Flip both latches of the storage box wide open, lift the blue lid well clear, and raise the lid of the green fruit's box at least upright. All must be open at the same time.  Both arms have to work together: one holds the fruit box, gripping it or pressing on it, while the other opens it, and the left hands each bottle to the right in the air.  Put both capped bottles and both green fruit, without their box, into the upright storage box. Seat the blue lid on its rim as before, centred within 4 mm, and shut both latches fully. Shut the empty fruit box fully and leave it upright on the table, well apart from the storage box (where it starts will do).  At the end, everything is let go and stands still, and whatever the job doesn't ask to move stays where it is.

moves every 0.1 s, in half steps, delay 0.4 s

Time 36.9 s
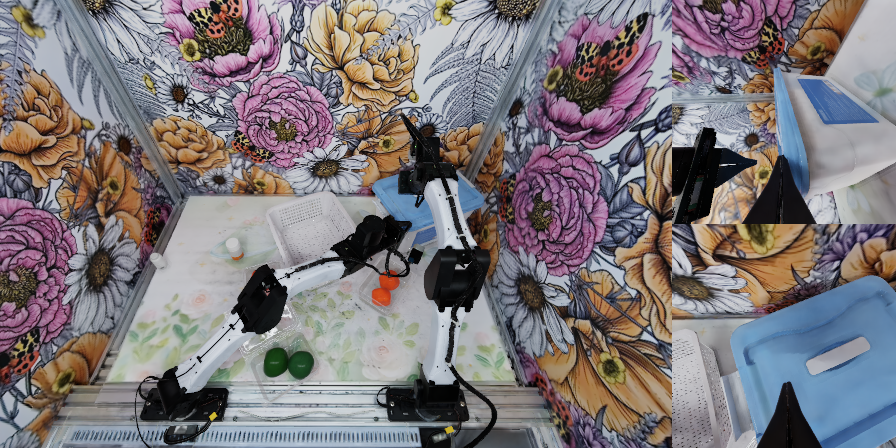C550 R562655424499574567600502499000 L559667396579512560490599494000

R568502533512498501500 L500524500494500505500
R576502539514498501500 L500524500495500507500
R558504532510496501500 L500524500494500505500
R569506531512498499500 L500524500494500505500
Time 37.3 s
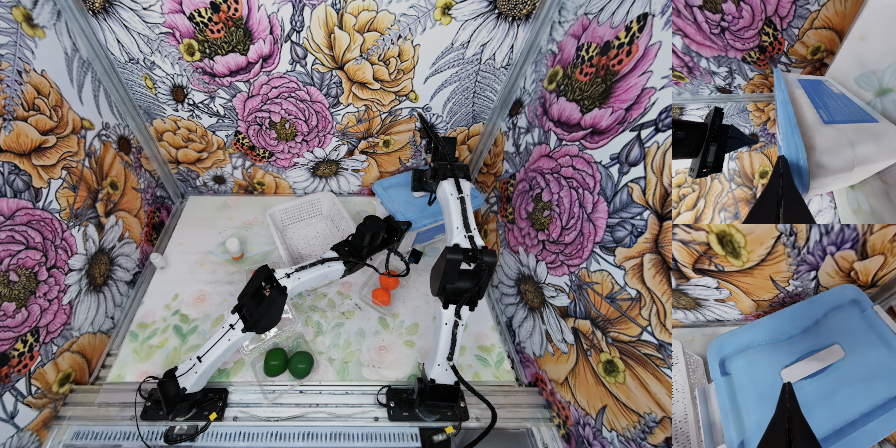C550 R572655427501572570600503496000 L559667396579512560490599494000

R572504533514498499500 L500524500494500505500
R582506536516500498500 L500524500494500505500
R565508532514500499500 L500524500494500505500
R572512533514500499500 L500524500496500504500
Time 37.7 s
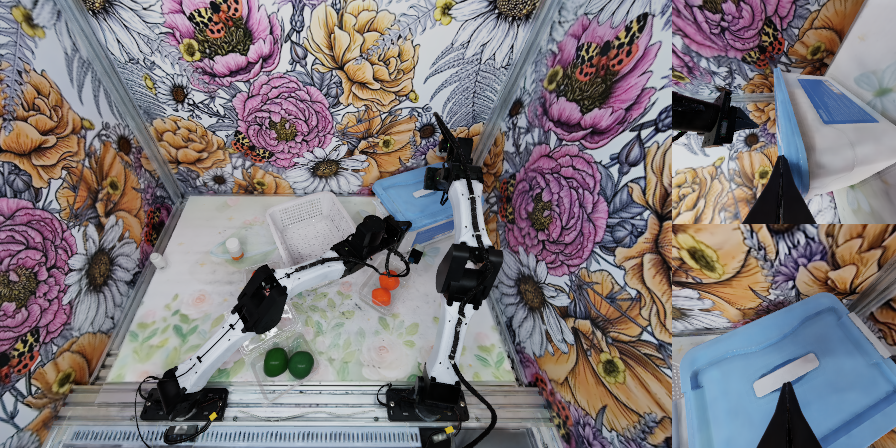C550 R582655431502569573600503494000 L559667396579512560490599494000

R572512533516500498500 L500524498496500504500
R582516538518500498500 L500524500494500505500
R565514532514498499500 L500524500494500505500
R567516529518502494500 L500524500494500505500
